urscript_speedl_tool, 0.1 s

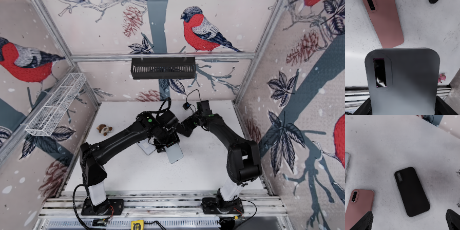R 80 715 552, -48 71 52, 74 2 67, 92. L -16 682 365, 33 94 7, 87 -34 35, 75. Camera 883, -1 76 64, 100 1 0

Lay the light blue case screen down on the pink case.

speedl(in_tool([-0.014, 0.146, 0.132, 0.35, -0.65, -0.55]), a=5) # right
rq_move(0) # right
speedl(in_tool([0.058, 0.034, 0.256, 0.58, 0.45, -0.36]), a=5) # left
rq_move(67) # left
